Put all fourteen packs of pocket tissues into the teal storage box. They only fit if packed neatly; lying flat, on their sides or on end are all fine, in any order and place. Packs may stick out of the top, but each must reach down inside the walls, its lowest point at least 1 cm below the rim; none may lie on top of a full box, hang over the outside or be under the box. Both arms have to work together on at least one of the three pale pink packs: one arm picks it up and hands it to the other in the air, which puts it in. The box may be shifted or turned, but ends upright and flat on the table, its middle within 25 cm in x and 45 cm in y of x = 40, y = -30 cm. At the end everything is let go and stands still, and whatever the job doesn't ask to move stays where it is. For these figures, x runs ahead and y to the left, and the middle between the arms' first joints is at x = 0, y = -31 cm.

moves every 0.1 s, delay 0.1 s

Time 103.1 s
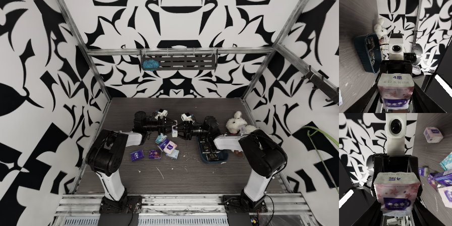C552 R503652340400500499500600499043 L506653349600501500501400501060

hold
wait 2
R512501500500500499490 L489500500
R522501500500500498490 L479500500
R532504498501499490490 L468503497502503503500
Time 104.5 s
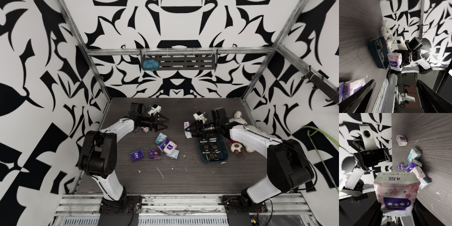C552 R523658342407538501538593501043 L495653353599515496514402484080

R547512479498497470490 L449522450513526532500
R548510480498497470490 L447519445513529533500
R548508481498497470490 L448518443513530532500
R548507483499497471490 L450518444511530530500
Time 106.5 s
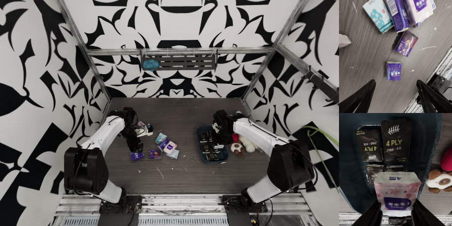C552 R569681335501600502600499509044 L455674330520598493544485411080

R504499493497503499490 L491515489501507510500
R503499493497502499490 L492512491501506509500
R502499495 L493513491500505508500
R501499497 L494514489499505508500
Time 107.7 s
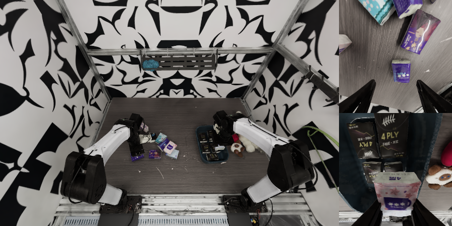C552 R570681333502600498600498506044 L453682330501600505533505406080

L496505487494501501500
L497504489495500501500
L498502492496500501500
L499501495
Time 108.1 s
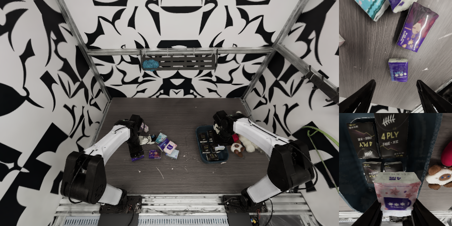C552 R570681333502600498600498506044 L452683328500600502532502405080

L499501497
hold
hold
hold
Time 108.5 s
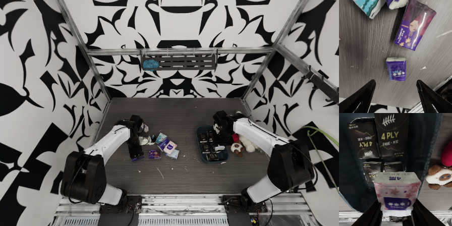C552 R570681333502600498600498506044 L452683327499600500532500405080

hold
R499508502 L502516500500495500500
R498517503501499500490 L505531500500490499500
R498517502 L505528501501491499500
R500523499 L506527507503493499500
R500526499 L507525512505495498500
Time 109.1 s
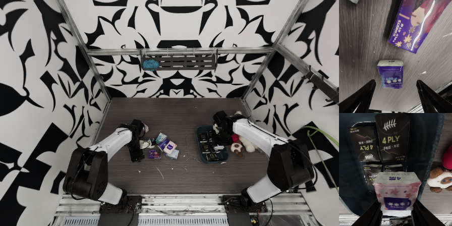C552 R570683334502600501600498506044 L451691324498600496538497407080

R500528498 L506527511505496499500
R501528498 L505526509504498499500
R500523498 L506514511505498498491
R500519498 L505506512505499498491
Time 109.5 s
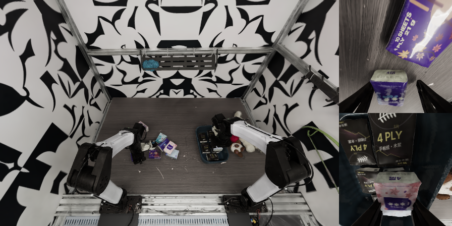C552 R570689334502600500600498506044 L452698324498600496540498408078

R500515498 L505502510504499498484
R501512497 L504501507503499499489
R501510496 L504501505502499499494
R502510494497499499490 L504501504
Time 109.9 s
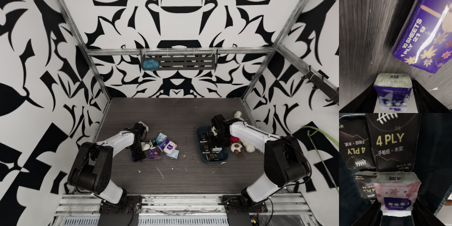C552 R569691335501600502600499506044 L452699326499600499540500408062

R502510493497499499490 L503501503
R502510493497499499490 L503501502
R502508494497499499514 L502500501500500499471
R501504497498499499513 L501500500500500499471
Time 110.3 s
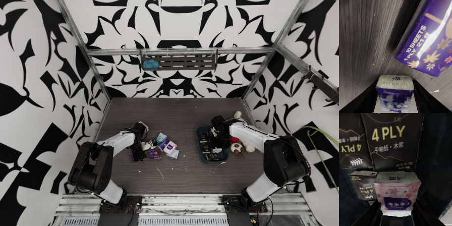C552 R570693334502600500600498506045 L453699327499600500541501409056

R500502499499499500509 L501500500500500500484
L500500501500500500491
L500500500500500500491
L500500501500500500491
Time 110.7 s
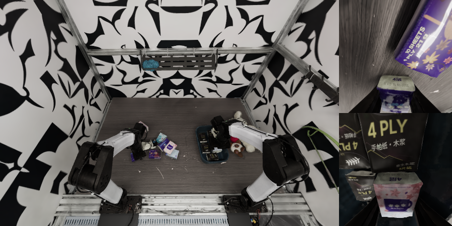C552 R570693334502600499600498507055 L453699327499600500541501409042

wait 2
R500488499 L501488501
R500477499 L501475501
R499463500500500503500 L501461500498498496490
R498451502501500507500 L501450500496496493490
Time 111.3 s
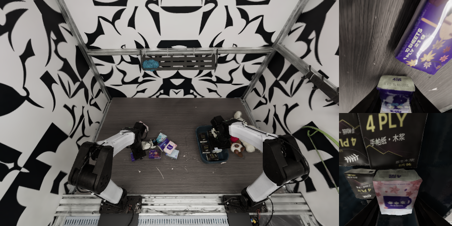C552 R570692333503600497600498507055 L453697327499600499541500409042

R495449501502500514500 L501448496493492487490
R494453498501501520500 L499452492489490484490
R488461496499500523500 L503458488485489481490
R480464497498500525500 L509460488484489479490
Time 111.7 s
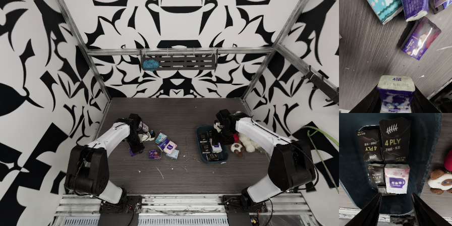C552 R570680335492600499599508506055 L453683330511599497548492413042

R471466499499499527500 L518465490483490478490
R468466500500499528500 L523468491482489477490
R466468501501500528500 L528470494482488477490
R465468502501500529500 L530471497483487477490
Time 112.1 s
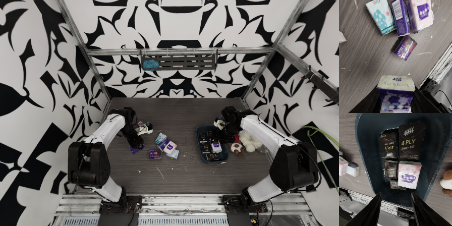C552 R564674335471596496595529505055 L457674332530594486553471420042

R464468503502500529500 L532472499483486477490
R463467506503501529500 L532473501483486476490
R463468508504501530500 L533474503484485476490
R462469508503501530500 L534475505484485476490
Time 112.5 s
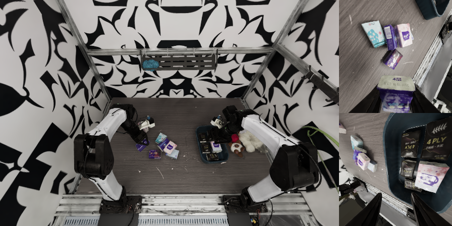C552 R556670334450586494586550504055 L466669334551584478554450432042

R462471507502502530529 L535475507484485476490
R462473506501502530529 L536475509484485476490
R462474505501502530516 L536475510484485476490
R463473506501502530500 L536474510485485476490
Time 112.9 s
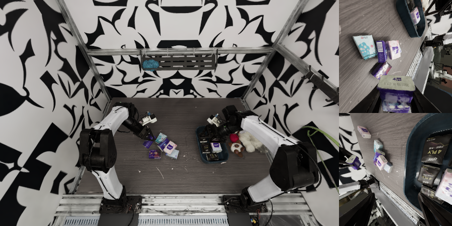C552 R547666336431572496572569503083 L475666337569568476550431449042

R461471506501501530500 L538474512486485476490
R461469506502500531500 L538474514487485475490
R461468507503500531500 L537476515487485475490
R463467507503500531500 L536479515485486475490
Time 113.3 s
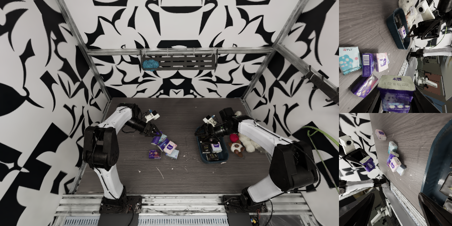C552 R538665337416554496554584499084 L485661340584550479541416465042

R463464508503500531500 L535479516485486475490
R464460509505500531500 L534477517487486475490
R473461508506499525500 L524477514492490480490
R477460507507498523500 L521467516497491481490
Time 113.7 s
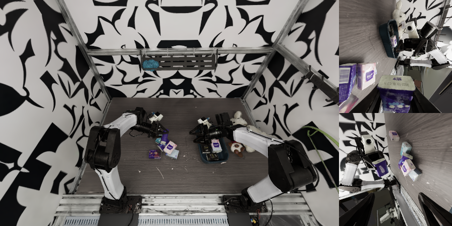C552 R528664337406534498534594494084 L495663342594530485529405488042

R480460507507498522500 L519463519500492482490
R480467504506498520500 L519467514500493483490
R483472502505497517500 L517468513501495485490
R486473502506497514500 L515467513503496486490
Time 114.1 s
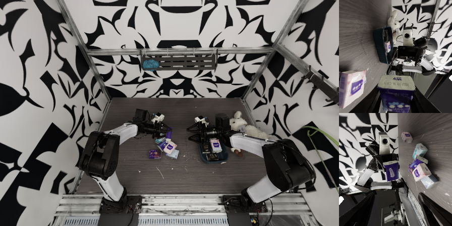C552 R522659339402518501518598494084 L500662345598518493518402499042

R489474501506497513500 L513466510505496487490
R490476500506497511500 L511467509505497488490
R490480498505497511500 L510474508505497490490
R491481497505497510500 L508480508503496491490
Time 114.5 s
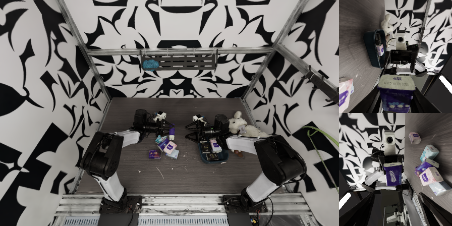C552 R519656341400509501509600495084 L504657347600508496508400503042

R491483497505498509500 L508483507503495492490
R494484497505498507500 L505485505504496494490
R497485498505498506500 L502486504506496496490
R499487498505499504500 L500487503506497497490
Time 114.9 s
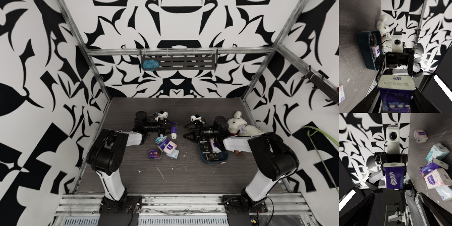C552 R517655340400503500503600495084 L506655348600503497503400506042

R499489498504499503500 L500491503506497498490
R499491498504499502500 L500492503505497498490
R499491497504499502500 L500493503505497498490
R499492498504499502500 L500494502504498499490
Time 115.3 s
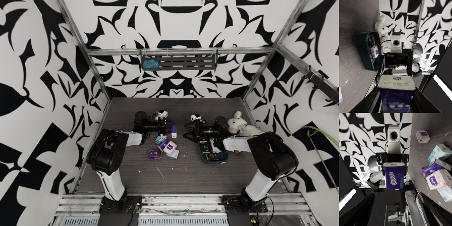C552 R517654341400501500501600496084 L506654348600501498502400504042

R499493498503499502500 L500495501503499499490
R499495498 L500497500
R500497499 L500497500
hold
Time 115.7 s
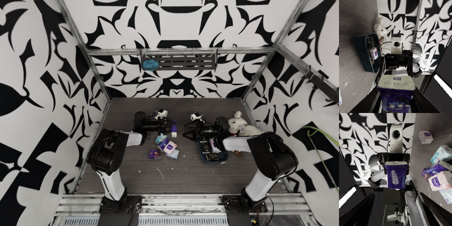C552 R517652340400499500499600499084 L506653349600501500501400501042

hold
hold
R487501500501500499500
R473502501502500499500
R465501501
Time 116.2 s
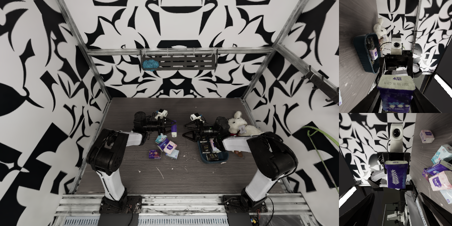C552 R515652339400499498499600500084 L506653349600500500500400501042

R465501507
R474503511501504499500
R479504513500505499500
R487504512500505499496
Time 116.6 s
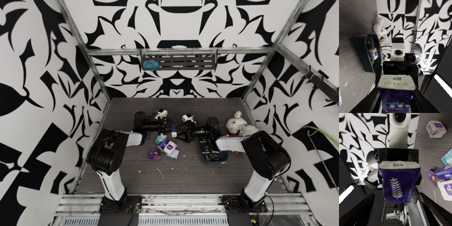C552 R505651337400499494499600501084 L506653349600500500500400501042

R493503511501504499500
R497503510501504499500
R498502510501503500500
R498502509501503500500
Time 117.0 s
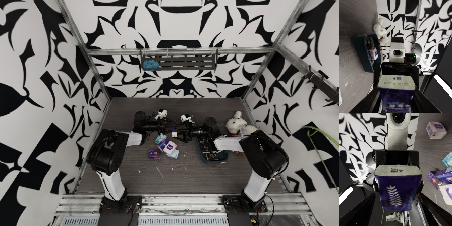C552 R503652338400500496499600501081 L506653349600500500500400501042

R498502509501503500500
R499500507501503500486
R499499505501502500486
R500500503501501500492
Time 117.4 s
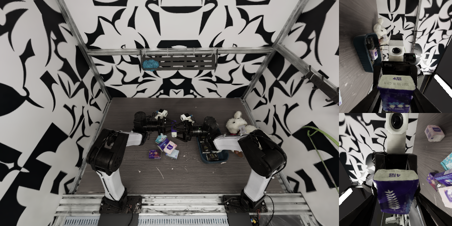C552 R502652340400500498500600501071 L506653349600500500500400501042

hold
hold
hold
R500501500499500500467
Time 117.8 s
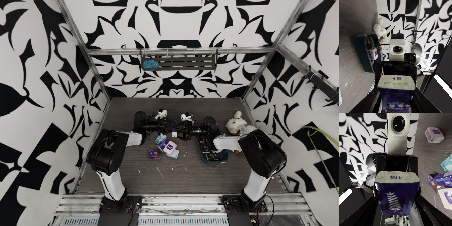C552 R502652340400500499499600502067 L506653349600500500500400501042

R500501500499500500466
R500501500499500500482
R500501500499500500491
R500501500499500500491
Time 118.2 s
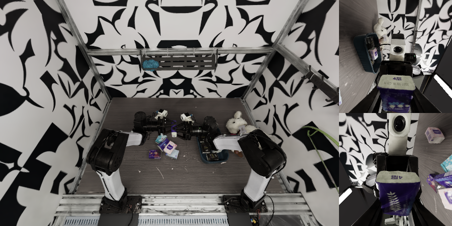C552 R502652340400499499499600502043 L506653349600501500501400502042

R500501499499500500491
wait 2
L500499500501500500529
L500499500501500500530
L500499500501500500521
hold
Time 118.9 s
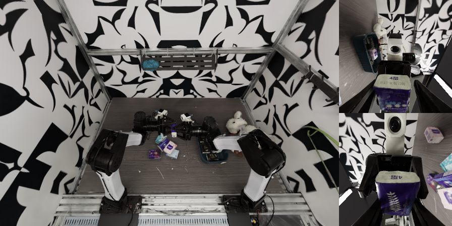C552 R502653340400500499500600501043 L506652349600500500500400501070

R501498499 L500502501
R501498499 L500502501
R510499500501500499490 L489502501
R520500500 L479502501
R528503501501499490490 L472507503501501505500
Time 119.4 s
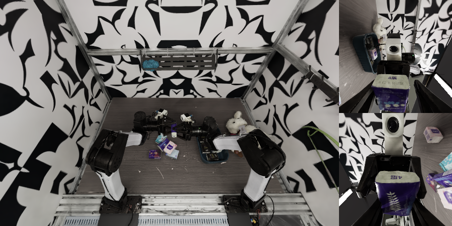C552 R503653340400500499500600500043 L506652349600500499500400501071

R533505503502499483490 L467511506502502510500
R534507503502498477490 L473513506503505517510
R531508499502495474490 L482516504503508521510
R531516497500494472490 L485528499499509527506
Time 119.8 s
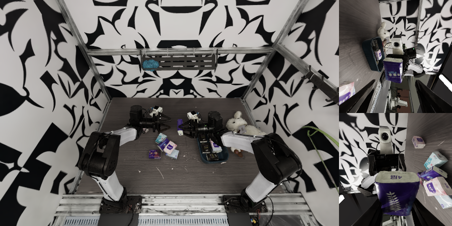C552 R512654345401515503515599502043 L499651353600508500508400494077

R534522493497495470490 L483534496497510532500
R537524492497496469490 L481541496497510536500
R538522491497496469490 L478545493496511540500
R538523491497496469490 L477545489496512543500
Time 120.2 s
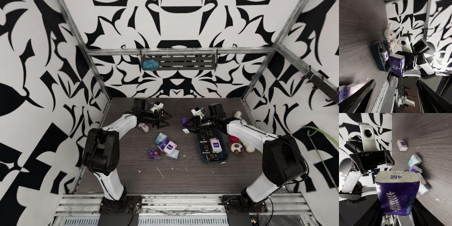C552 R520656348408540502540591505043 L499653358597524498523404488080

R538525492495496469490 L476544486495513543500
R539526492495497469490 L477543483494513540500
R539524493495497470490 L479543481492511536500
R539521494496498470490 L483541484492510533500
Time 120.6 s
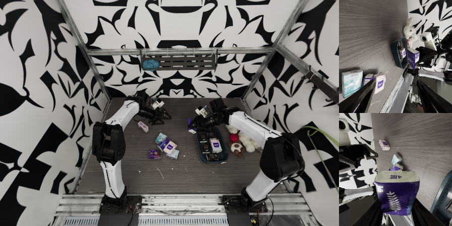C552 R530661349424565502565576505043 L494659361582557494555419479080

R539519496496498470490 L485537490494509532500
R538520497496498470490 L485535494496507531500
R538521497496498470490 L484534495496506531500
R537523497496498471490 L484534495496506531500
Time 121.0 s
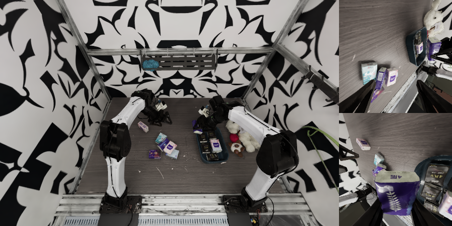C552 R539666351445583502583555506043 L492665360561578489574438472080

R536523497497498471490 L484533497496506531500
R532524497497499471490 L484533496496505530500
R528523497497499472490 L483532494496505529500
R519517495497498478490 L484527493496503524500
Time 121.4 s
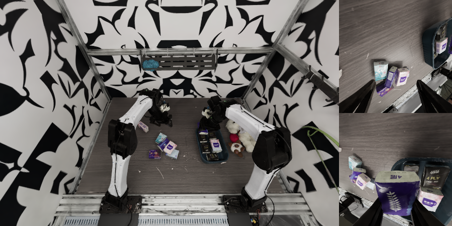C552 R549674353470595502595530505042 L491671361538592488585461464080

R514514494497499482490 L485524493496502522500
R511512494498500484490 L486523494496501520500
R509511495498500486490 L487522495496501518500
R507510494497500487490 L488521494495500516500
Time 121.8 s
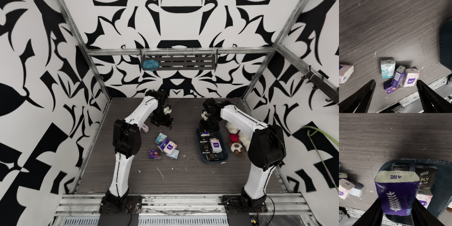C552 R552679353487599502599513507042 L490675361520597490588477459080

R506508495497501490490 L489518494495499513500
R506504495497501494490 L490518494495499514500
R504499495497501496490 L491519494495499516500
R503498494497501498490 L491521493496500518500
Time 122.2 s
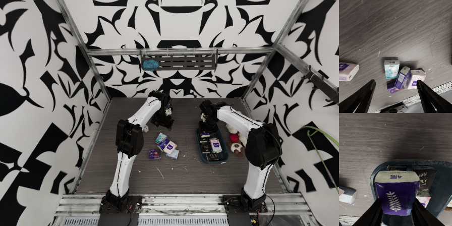C552 R553682353495600502600505507042 L489677362510599491589487456080

R502498494497501498490 L491522491495500517500
R502498494497500498490 L489518491495499514500
R501498494497500499490 L488514493495497510500
R501499495 L489512494495496508500
